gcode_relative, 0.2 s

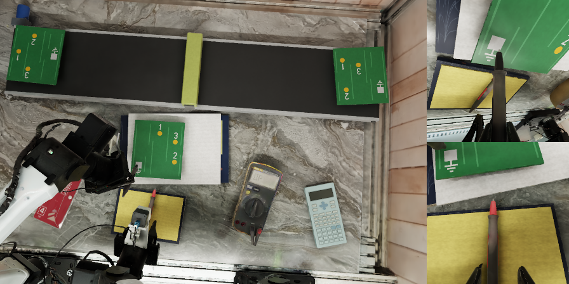R 139 25 63, 63 -9 -77, -16 -99 -2, 32. L 244 69 123, -18 -40 -90, 41 -86 30, 12. Camera 252 -144 981, 11 2 -99, 7 -100 -1

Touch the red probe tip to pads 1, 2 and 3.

T1 G91 G1 X0.2 Y-0.8 Z-10.6 A-1.1 B0.2 C0.1 S32.3
T2 G91 G1 X0.0 Y0.0 Z0.0 A0.0 B0.0 C0.0 S0.0
